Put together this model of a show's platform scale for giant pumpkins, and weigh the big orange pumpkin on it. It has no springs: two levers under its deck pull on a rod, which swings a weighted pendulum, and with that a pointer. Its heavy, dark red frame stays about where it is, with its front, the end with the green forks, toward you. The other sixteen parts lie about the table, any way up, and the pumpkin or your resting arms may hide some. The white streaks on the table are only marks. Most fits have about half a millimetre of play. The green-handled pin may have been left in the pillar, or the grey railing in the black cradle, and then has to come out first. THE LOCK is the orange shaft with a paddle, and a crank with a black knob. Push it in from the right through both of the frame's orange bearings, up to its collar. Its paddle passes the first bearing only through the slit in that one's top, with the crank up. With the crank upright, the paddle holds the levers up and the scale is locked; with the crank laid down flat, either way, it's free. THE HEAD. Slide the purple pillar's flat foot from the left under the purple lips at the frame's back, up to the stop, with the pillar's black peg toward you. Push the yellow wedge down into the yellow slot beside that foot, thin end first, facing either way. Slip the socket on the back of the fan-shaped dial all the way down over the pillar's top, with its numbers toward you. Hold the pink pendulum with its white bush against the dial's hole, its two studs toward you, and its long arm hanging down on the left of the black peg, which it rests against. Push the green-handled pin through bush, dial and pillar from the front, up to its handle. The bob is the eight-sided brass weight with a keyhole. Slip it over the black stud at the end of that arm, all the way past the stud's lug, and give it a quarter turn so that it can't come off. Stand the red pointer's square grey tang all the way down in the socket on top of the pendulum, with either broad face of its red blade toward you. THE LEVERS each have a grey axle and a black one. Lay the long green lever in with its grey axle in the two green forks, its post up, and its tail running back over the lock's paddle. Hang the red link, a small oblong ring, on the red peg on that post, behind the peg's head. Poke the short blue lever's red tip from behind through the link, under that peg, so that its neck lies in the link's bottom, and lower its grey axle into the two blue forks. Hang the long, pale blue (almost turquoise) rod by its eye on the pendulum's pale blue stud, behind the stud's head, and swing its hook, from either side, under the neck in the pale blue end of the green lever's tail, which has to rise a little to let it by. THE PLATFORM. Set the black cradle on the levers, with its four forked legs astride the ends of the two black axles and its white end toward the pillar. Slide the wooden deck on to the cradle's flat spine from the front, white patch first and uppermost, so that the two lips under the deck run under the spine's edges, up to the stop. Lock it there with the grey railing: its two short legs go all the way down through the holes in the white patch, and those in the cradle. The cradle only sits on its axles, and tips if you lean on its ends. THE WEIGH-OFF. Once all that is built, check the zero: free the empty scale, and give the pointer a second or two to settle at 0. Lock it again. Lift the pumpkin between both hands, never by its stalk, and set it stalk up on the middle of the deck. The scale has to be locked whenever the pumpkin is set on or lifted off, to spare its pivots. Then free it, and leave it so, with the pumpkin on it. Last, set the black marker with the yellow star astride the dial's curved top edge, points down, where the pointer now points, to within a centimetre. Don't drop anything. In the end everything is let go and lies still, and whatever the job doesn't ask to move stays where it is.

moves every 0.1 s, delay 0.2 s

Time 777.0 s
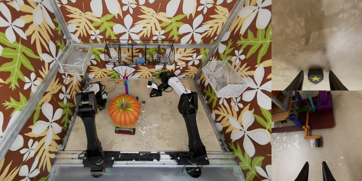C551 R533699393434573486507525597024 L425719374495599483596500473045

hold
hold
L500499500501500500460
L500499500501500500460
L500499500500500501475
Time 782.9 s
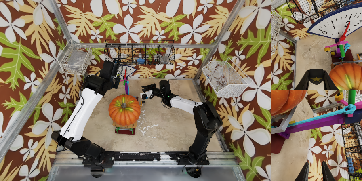C551 R514667391421526555493406534024 L467624372490559580594532489025

R488445498537497507500 L526449525532497483490
R488450497536497507500 L523448524532497482490
R488456497534497506500 L521451522528499484490
R488461495532497505500 L520454521524501486490
R489464494528497505500 L521456524521503488490
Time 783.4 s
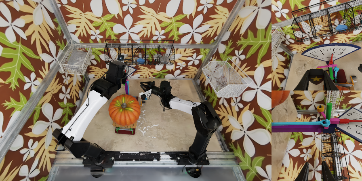C551 R510655391418503557496400500024 L477616380495537593597523497025

R491465494524498505500 L522463529518505490490
R493467494520498505500 L523468530516506491490
R494471495516498504500 L518470522514506492490
R495473495513499504500 L514470518513506493490
R496476496511499504500 L511470516513505494490
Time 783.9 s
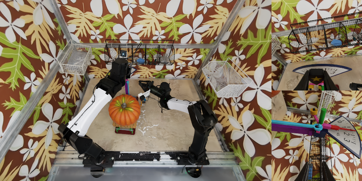C551 R508651390416492554497402482024 L484612389500527596599515496025

R496477497510499504500 L510472516513505494490
R496478497509499504500 L509479514511504495490
R496479497508499504500 L507483512510504496490
R497480497507500504500 L506486510509503497490
R498485498505500503500 L505491509508503497490
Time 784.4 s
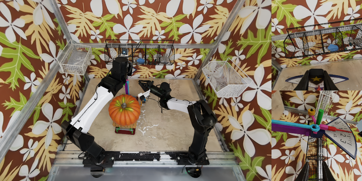C551 R507649390416489553498403477024 L485610392504522598599512494025

R499491499503500502500 L505494508507502498490
R500496500 L504494507507502498490
L503489505508502498490
L503485505508502497490
R500502501 L503481504508502497490
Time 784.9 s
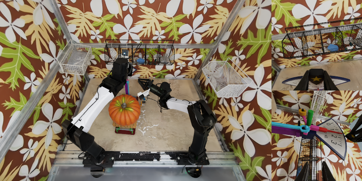C551 R506645389416484552501404472024 L486613393504522597599512493025

R500502501 L502479503509502497490
R500502501 L502480503509502497490
R500502501 L502480503509502497490
L502482502507502497490
R500502501 L502485501506501498490
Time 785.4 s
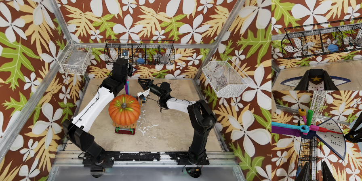C551 R506645389416484552501404472024 L486612394505520598599512493025

R501502501 L501489500504501498490
R500502500 L500492500503500499490
L500496499
L499498499
hold
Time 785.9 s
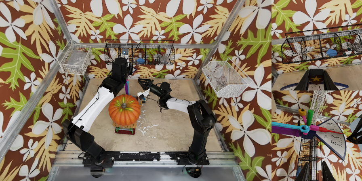C551 R506645389416484552501404472024 L486609395506514599599510492025

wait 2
L499501500
L499502500
L499503501499500500490
L499504502
L499505502
L500506502498500500490
L500506502
L501505502
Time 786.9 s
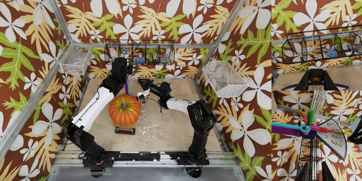C551 R506645389416484552501404472024 L486609395506514599599510493025

L500505502
L501505502
L501505502
L501505502
L501505502
L501504501
L501504501
L501503502
L501502502
L501502502
hold
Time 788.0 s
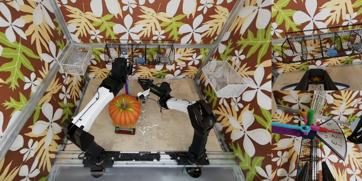C551 R506645389416484552501404472024 L486610395506516599599510492025

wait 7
L500501500
L500503500
L500505500
L500507500
L500510500
L500511500
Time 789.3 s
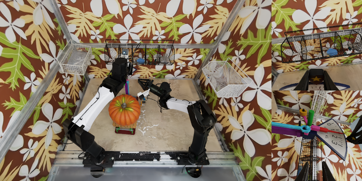C551 R506645389416484552501404472024 L486611395506516599599510492025

L499510500
L498507499
L498503498
L498500497
L498500495
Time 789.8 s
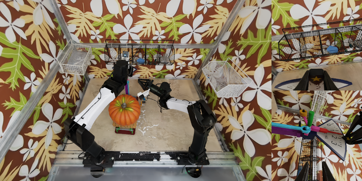C551 R506645389416484552501404472024 L487615397506517598599511492025

L498500495
L498500495
L498500495
L498500495
L499500497
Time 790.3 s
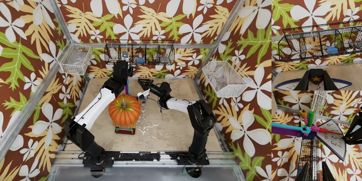C551 R506645389416484552501404472024 L486615396506516599599510492025

hold
hold
hold
L500500499500500500515
L500499499500500500515
L500499500500500500514
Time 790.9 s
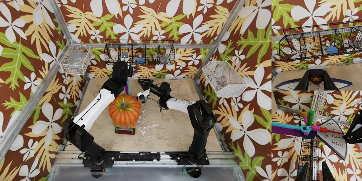C551 R506645389416484552501404472024 L486615396506516599599510492026

L501498500
L501498500
L500498500
L500498500
L500498500
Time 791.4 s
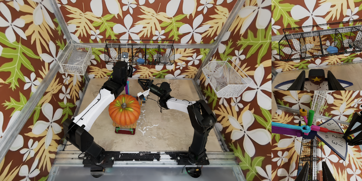C551 R506645389416484552501404472024 L486616396506516599599510492039

L500498500
L500498500
hold
hold
L500498500
L500498500
L500498500
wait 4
R513503494 L501499492
R526505488 L501498484
R534503483501501500500 L500496474
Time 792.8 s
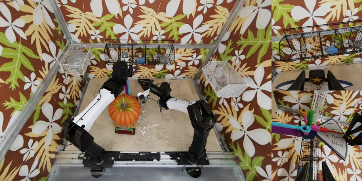C551 R506646389416485552501404473024 L486615396506516599599510492039

R536491481505500502500 L498496466
R524481486507499503500 L496496464
R511481490507498503500 L496498469
R503484494505497502500 L496501475497499502500
R502488495504497501500 L497506480496499502500
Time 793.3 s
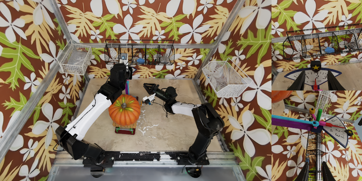C551 R516650384417487554499403475024 L486608384508512599599508491039

R502489496503498501500 L498509486496499502500
R502489496503498501500 L499509488496499502500
R502490497503499501500 L499508490497499502500
R502492498 L499507490497499502500
R502496500 L499505490498499502500
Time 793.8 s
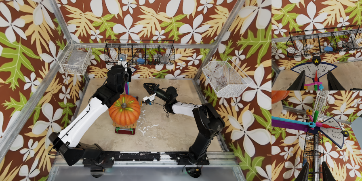C551 R516648383416486552500404473024 L486606377508514599599509491039

L498503490
L498502491
L498503493
L499503495
L499503497
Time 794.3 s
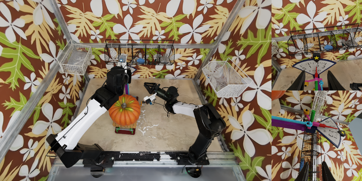C551 R517647382416485552500404472024 L485606374507515599599510491039

L500503498
L500503498
L500502498
L500502498
L499502499
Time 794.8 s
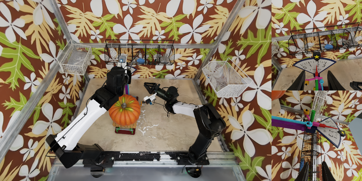C551 R517647382416485552500404472024 L485606374507515599599510492039

L500503499
L500503500
L501504501
L501504501
L501504501
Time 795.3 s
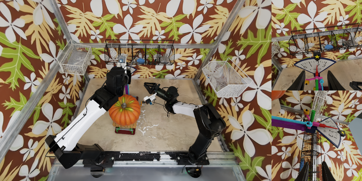C551 R517647382416485552500404472024 L485606373506515599599510492039

L501504501
L501503501
hold
hold
hold
hold
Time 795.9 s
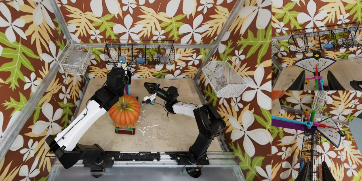C551 R517647382416485552500404472024 L485607373506516599599511492039

hold
hold
hold
hold
hold
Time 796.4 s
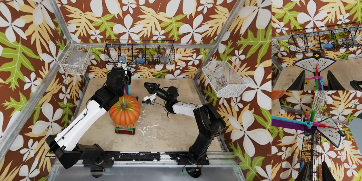C551 R517647382416485552500404472024 L485607373506516599599511492039

hold
hold
hold
hold
hold
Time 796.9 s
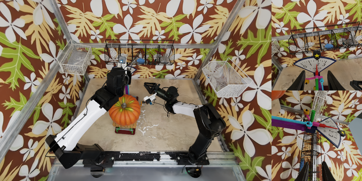C551 R517647382416485552500404472024 L485607373506516599599511492039

done
